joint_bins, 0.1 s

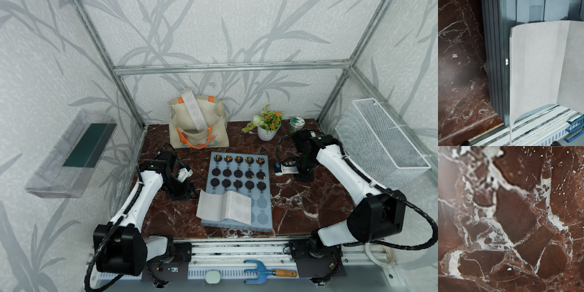R joints 11 86 75 -78 1 -72, 248 -256 154, -1 -1 -100, 99 -12 -1, 7. L joints -6 74 58 -75 29 1, 182 198 146, -8 -49 -87, -12 -86 49, 48. Camera -106 65 881, 60 1 -80, -2 -100 -3

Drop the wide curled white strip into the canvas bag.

128 128 128 128 128 128 18 123 129 122 137 128 123 132
